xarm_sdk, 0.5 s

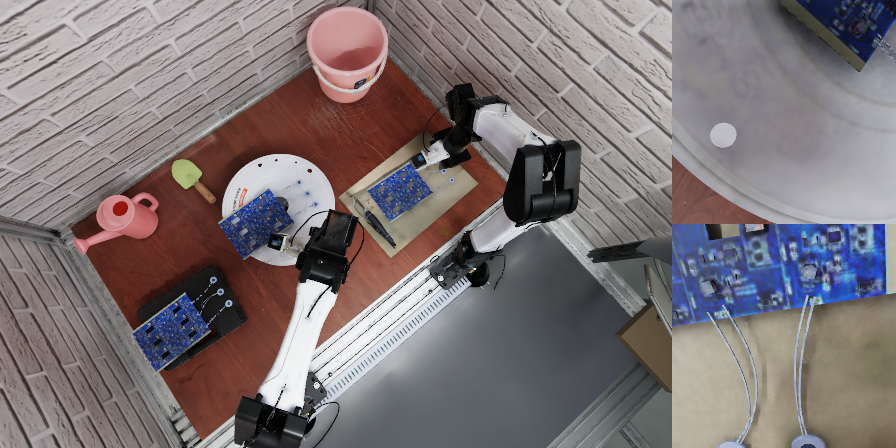R 255 -435 52, 2 9 -100, 97 -24 0, 35. L 268 3 143, 40 -3 -92, 56 -78 27, 48. Camera 145 41 918, 17 -14 -98, -63 -78 0
right.set_servo_cartesian([254.8, -435.1, 51.7, -179.9, -5.1, 75.8])
right.set_gripper_position(339)
left.set_servo_cartesian([268.3, 2.8, 142.9, 163.6, -17.0, 40.4])
left.set_gripper_position(460)

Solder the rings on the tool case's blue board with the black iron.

right.set_servo_cartesian([254.9, -435.3, 51.8, -179.9, -4.9, 75.8])
right.set_gripper_position(336)
left.set_servo_cartesian([259.9, -87.1, 129.4, 160.9, -28.9, 27.0])
left.set_gripper_position(454)
